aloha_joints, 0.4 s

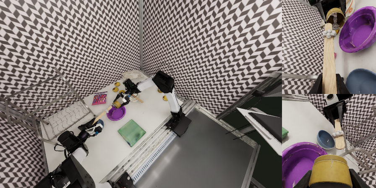R joints 16 118 72 4 -69 -84, 400 -26 133, 0 97 -25, 73 17 67, 62. L joints 2 98 39 36 59 83, 390 174 145, 51 -84 -20, -48 -8 -87, 19. Camera -33 141 765, 45 -45 -77, -71 -71 0
[0.029, 1.712, 0.688, 0.636, 1.027, 1.455, 0.20, 0.280, 2.065, 1.263, 0.078, -1.202, -1.463, 0.65]

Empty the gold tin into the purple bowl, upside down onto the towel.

[0.030, 1.722, 0.673, 0.632, 1.028, 1.457, 0.00, 0.280, 2.065, 1.262, 0.078, -1.202, -1.463, 0.23]
